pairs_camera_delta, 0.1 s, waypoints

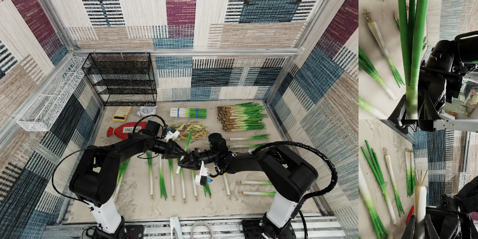R 11 201 705, -96 27 0, -19 -67 -71, 13. L 16 161 732, 93 33 15, 31 -52 -80, 22. Camera 798, -1 -63 -78

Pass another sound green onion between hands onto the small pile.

R: position x=+0 y=+0 z=+1 rotation rx=+0.2 ry=-0.3 rz=+0.1 grip=-2 | L: position x=+0 y=+6 z=+3 rotation rx=+0.0 ry=-0.5 rz=+0.5 grip=-11
